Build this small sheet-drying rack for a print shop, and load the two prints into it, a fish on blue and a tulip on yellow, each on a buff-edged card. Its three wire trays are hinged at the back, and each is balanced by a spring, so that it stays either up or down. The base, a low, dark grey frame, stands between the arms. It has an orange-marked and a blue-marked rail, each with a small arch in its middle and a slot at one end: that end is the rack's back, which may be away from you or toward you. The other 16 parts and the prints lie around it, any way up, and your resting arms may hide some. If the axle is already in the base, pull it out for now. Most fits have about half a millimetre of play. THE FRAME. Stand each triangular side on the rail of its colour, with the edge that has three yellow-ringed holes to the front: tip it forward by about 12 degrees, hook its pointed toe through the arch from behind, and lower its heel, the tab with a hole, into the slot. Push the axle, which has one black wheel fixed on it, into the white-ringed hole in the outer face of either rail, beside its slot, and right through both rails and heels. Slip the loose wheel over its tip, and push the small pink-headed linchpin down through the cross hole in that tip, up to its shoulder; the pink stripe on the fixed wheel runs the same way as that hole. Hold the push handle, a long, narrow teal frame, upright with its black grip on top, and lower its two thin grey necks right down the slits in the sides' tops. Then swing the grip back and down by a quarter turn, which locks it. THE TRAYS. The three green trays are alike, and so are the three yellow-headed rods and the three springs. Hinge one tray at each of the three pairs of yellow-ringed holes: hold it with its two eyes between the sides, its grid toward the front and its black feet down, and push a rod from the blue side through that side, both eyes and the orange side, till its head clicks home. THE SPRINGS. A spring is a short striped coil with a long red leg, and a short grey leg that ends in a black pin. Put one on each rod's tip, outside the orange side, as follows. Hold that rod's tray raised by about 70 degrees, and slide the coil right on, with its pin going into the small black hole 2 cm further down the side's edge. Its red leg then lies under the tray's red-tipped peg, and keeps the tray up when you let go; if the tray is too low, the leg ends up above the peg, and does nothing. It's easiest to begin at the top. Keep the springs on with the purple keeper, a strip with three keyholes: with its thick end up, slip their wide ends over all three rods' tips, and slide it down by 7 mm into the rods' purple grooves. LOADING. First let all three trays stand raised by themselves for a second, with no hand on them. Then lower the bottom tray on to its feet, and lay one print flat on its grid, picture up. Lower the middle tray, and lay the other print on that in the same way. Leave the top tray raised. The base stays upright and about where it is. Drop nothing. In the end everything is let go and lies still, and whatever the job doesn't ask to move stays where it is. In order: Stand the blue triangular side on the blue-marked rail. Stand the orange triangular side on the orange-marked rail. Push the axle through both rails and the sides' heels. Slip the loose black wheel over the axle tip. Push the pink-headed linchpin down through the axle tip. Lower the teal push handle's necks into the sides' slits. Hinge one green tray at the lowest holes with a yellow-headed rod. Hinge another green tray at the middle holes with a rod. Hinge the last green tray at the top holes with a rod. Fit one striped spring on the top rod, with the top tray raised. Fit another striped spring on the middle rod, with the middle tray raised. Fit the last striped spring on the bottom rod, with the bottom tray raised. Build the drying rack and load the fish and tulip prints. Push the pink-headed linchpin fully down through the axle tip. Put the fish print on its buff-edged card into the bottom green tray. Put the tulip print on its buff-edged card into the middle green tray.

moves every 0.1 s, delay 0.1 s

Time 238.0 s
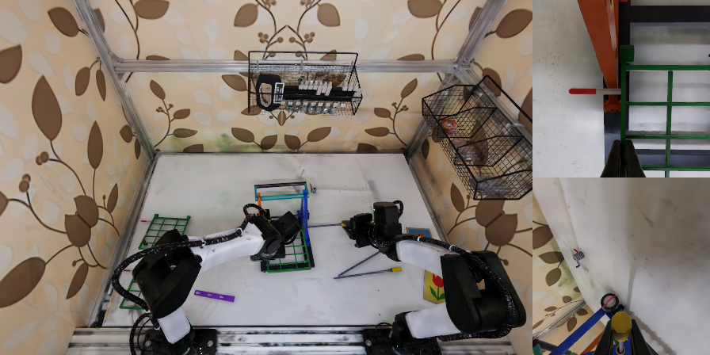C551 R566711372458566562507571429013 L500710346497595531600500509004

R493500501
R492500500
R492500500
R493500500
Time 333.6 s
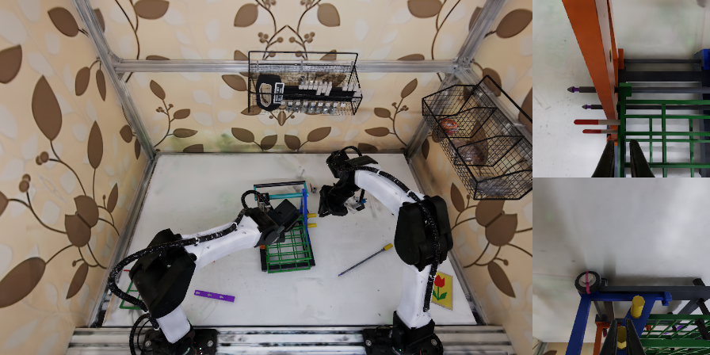C551 R546702376466594497511501401006 L499701359495587549599499511013

hold
hold
R507497498499497500500 L497495492498500503500
R515494497499495499500 L493489484496501505500
R530495497501490499500 L484483488495503507500
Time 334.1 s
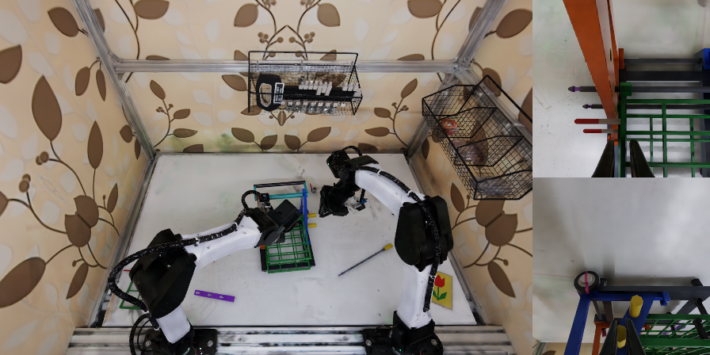C551 R547702375466594495512499401006 L499701357494588548600502510013

R540497499503487498500 L476476497495505507500
R552503494504483497500 L459482512493507507500
R560510487503479496500 L444493522490508509500
R565516476500478496522 L433503522487508509500
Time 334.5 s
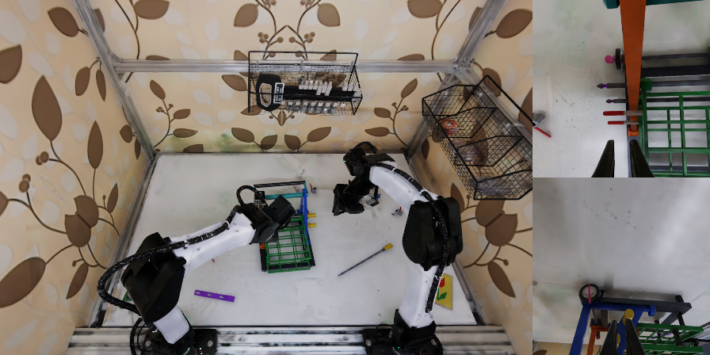C551 R563702376468595495523503403006 L488696360489589545599509508013

R566518472500477497522 L431510515484509509500
R562517466499478499511 L431512505483510507500
R558515463498478500500 L432512500483511505500
R549513463498481501500 L432512493483511502500
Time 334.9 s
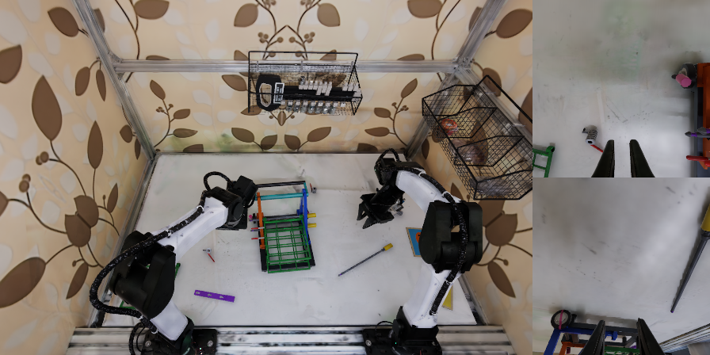C551 R585707367471595489538501408028 L462699365480592533598519505013

R541511464497484502500 L433511489483511500500
R529509469497488503500 L434510483484512498500
R521507474497492503500 L436510479484512496500
R510505482497496502500 L439510471485513494500
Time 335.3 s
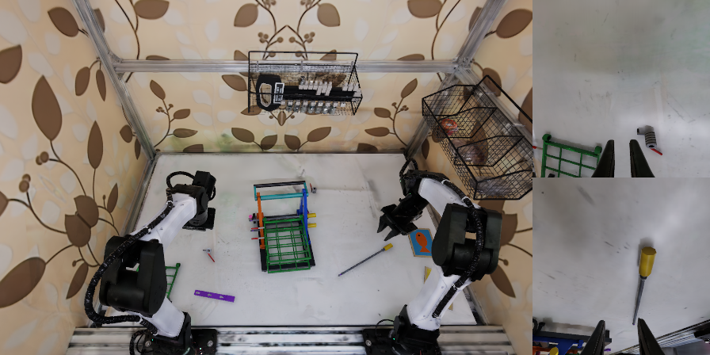C551 R597710359471595486547501412028 L437702362479596519598521500013

R502504488497499501500 L441510467487513492500
R498502493497500501500 L446510460489514490500
R497502494497500501500 L449509458490514489500
R497502495497500501500 L455508454493513487500
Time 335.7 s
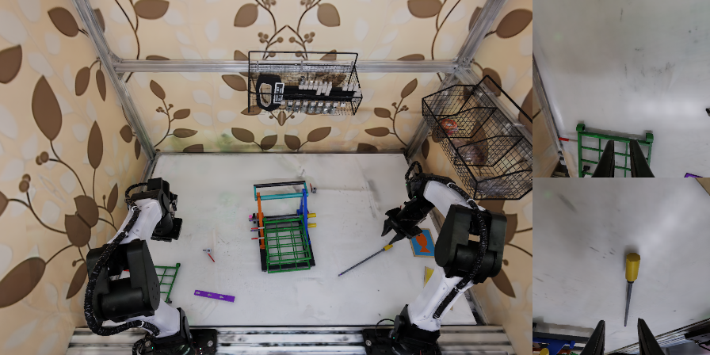C551 R599710357471595485548501412028 L414705350485598508599516495013

R497502495497500501500 L458508451495512486500
R498502495497500501500 L467507450498509486500
R498502495497500501500 L475505454500507487500
R498502495 L485504463502503489500
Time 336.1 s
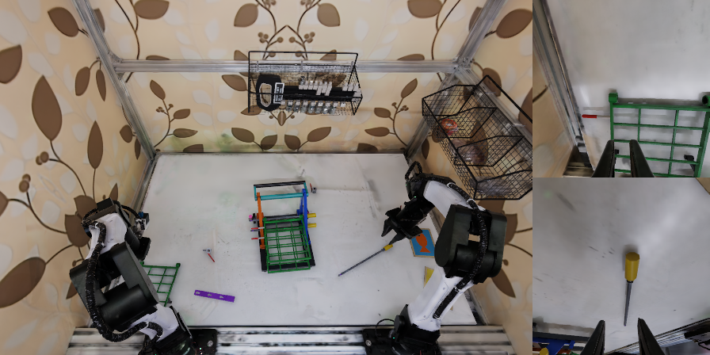C551 R599710357471594484548500412028 L398708333494600503600507494013

R498502496 L491503470502499491500
R499502497 L500502483502499493500
R499502499 L506500494503501494500
L509499500503502494500
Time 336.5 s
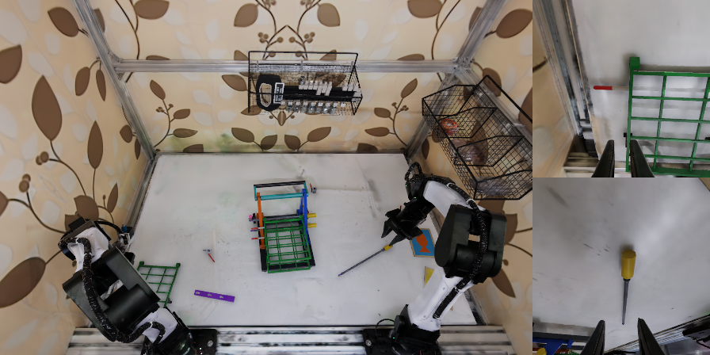C551 R598710356470594483548499412028 L393709325496600503600504497013

L509499502503502494500
L509500502502501494500
L509500502502501494500
L507500502502501495500
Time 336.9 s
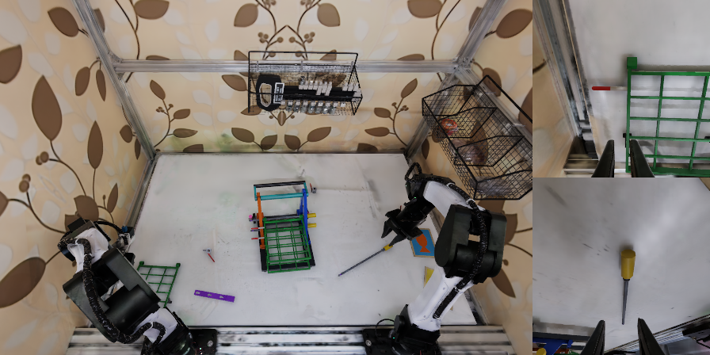C551 R598710356470594483548499412028 L394709326498600505600502495013

L505500501501500496500
L502500500
hold
hold
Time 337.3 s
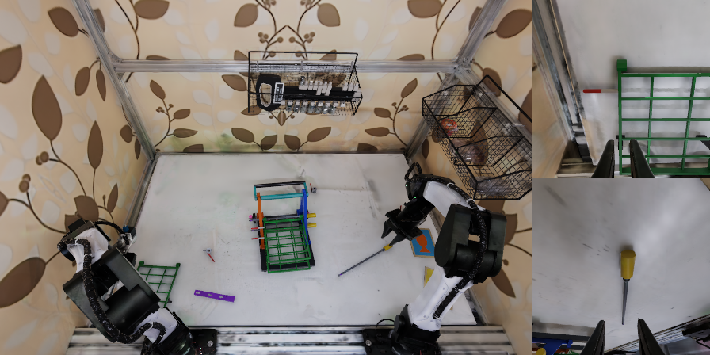C551 R598710356470594483548499412028 L396709326501600506600499495013

hold
L498499501
L498499501
L498500501
hold
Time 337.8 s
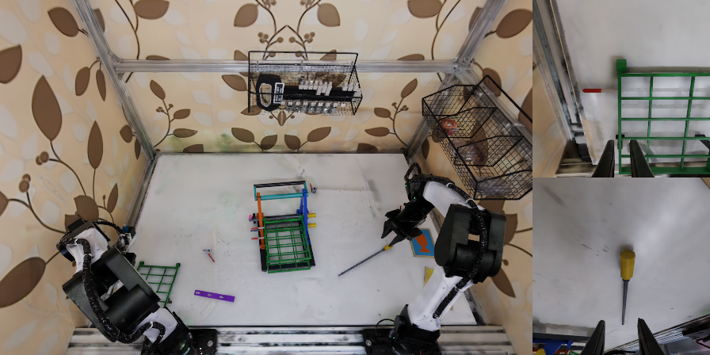C551 R598710356470594482548499412028 L396709326502600506600499495013

hold
hold
hold
R510510507503500499500 L494508508503500503500
R519519513506499498500 L488516515506500505500
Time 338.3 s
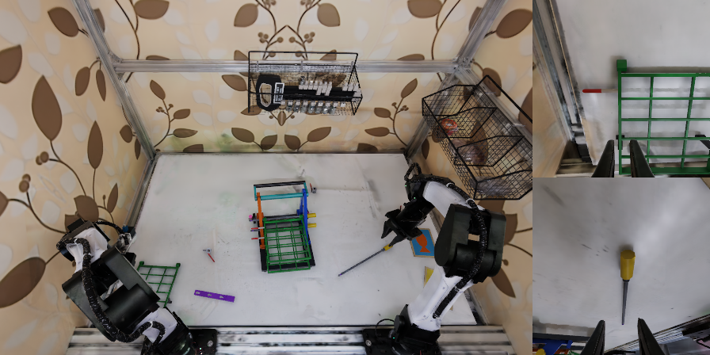C551 R599712356470594483548499412028 L395709327501600506600499495013

R522529513505500498500 L490526514505500504500
R523534512505501498500 L496534510504500502500
R511529504502500499500 L504532503501500499500
R501523497500499500500 L508527498499500498500
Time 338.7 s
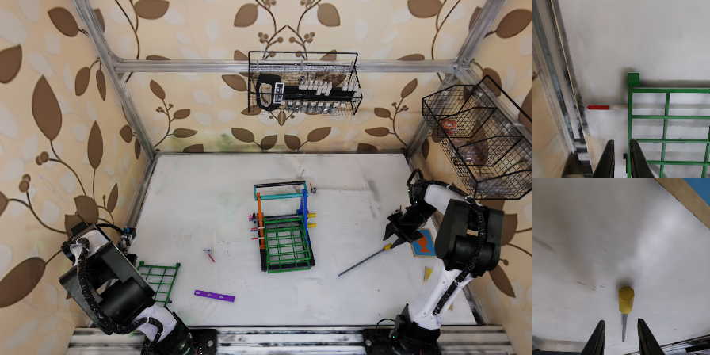C551 R603721357470594484547499411028 L394717328500600507600500495013

R498512498 L507516499
R499505501 L505510500
R501501505 L504506501
R502500504 L505505500
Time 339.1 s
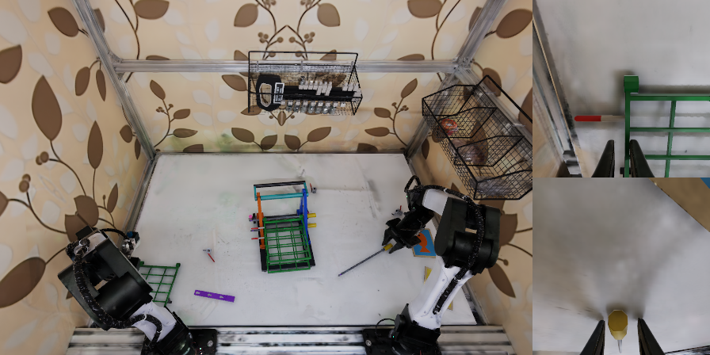C551 R603724356470594483547499412028 L394720328500600507600500495013

R501500503 L506505500
R501500503 L506505499
R501500502 L505504499
L502502500
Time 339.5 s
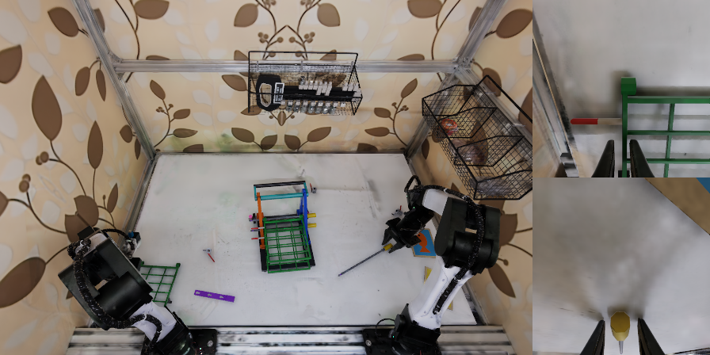C551 R603724356470594483547499412028 L395721328501600507600499495013

hold
hold
hold
hold
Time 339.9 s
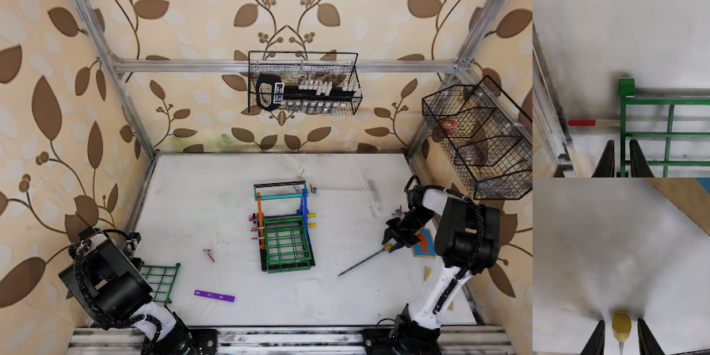C551 R603724356470594484547500412028 L395721328501600507600499496013

hold
R500498500 L501500500500500499487
R500497500 L501500499500500500487
R500497500
R500497501
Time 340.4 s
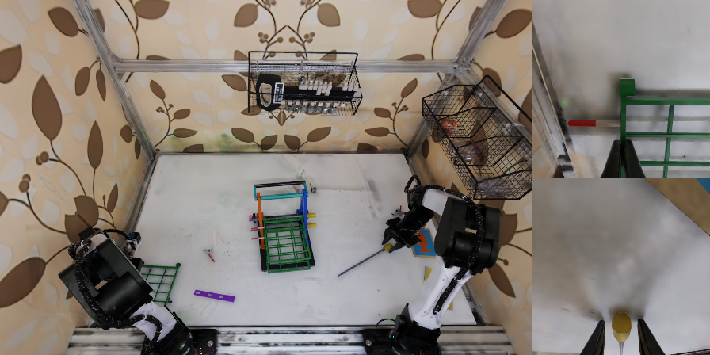C551 R603724356470594484547500412028 L395721328501600507600499496003

R500497501
R500497501
R500497501500500500472
R500498501500500500472
R500498501500500500489
R500498500500500500488
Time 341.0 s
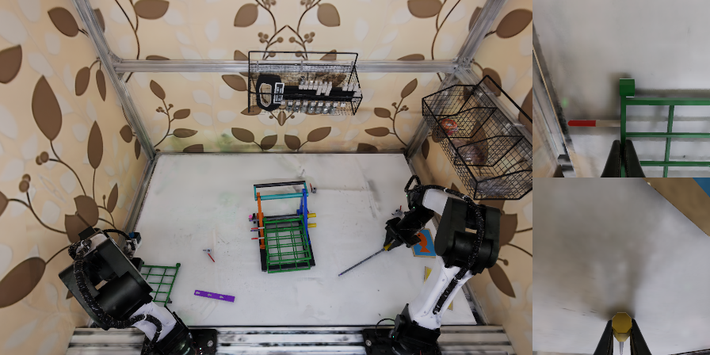C551 R603724357470594484547500412013 L395721328501600507600500496003

R500498500500500500488
hold
hold
hold
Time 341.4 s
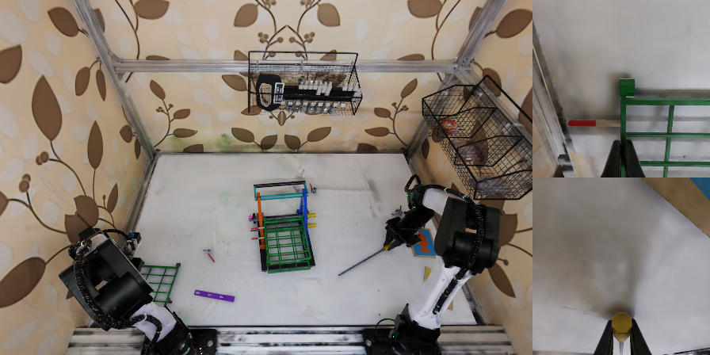C551 R603723357470594483547499412013 L395721328501600507600500496003

hold
R497491496498501501490 L506492494497500497497
R495482491495502501490 L511484489495499494497
R487471493496504501490 L511469495495495496497
R479463497497507501490 L506454505497491499497
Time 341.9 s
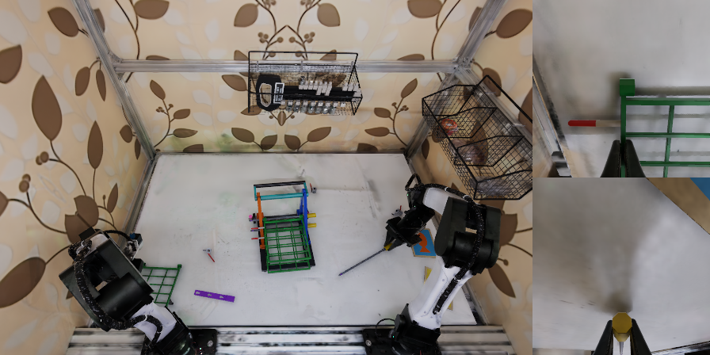C551 R603721355469593481547497412013 L398720325505600503600495497004

R475455516503513501490 L509449531502487504497
R475452534508520502490 L516452548504485507497
R478450547512524504490 L531459553505486506497
R480449552513526506490 L537462551505486505497
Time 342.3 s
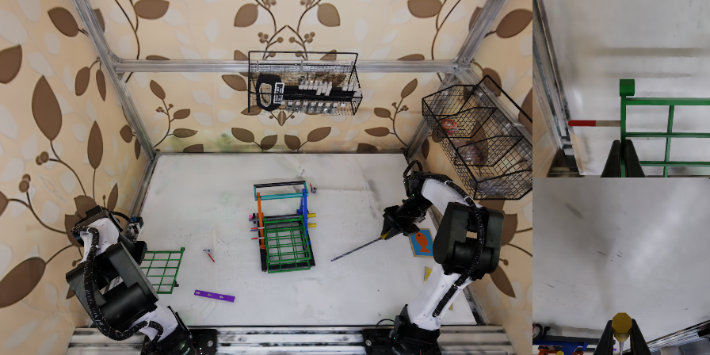C551 R596707364469595491536503407013 L404706339500600507600499502004

R481449550514524508490 L541461546506485504497
R482450547514522508490 L543460543507485504497
R484461539513516508490 L548460538508486502497
R485470535514512507490 L551461534509486501497
